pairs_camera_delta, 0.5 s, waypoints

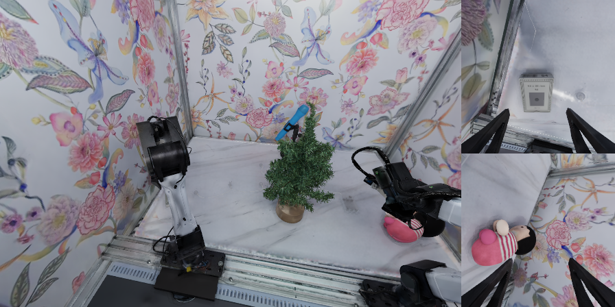R 576 143 611, 75 9 65, 38 -87 -32, 82. L -251 132 803, -1 80 61, 96 -15 21, 86. Camera 653, 0 -80 -59

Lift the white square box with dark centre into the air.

R: position x=+0 y=+0 z=+0 rotation rx=+0.0 ry=-0.1 rz=+0.0 grip=+1 | L: position x=-3 y=+40 z=+35 rotation rx=+0.3 ry=-0.4 rz=-0.4 grip=+1
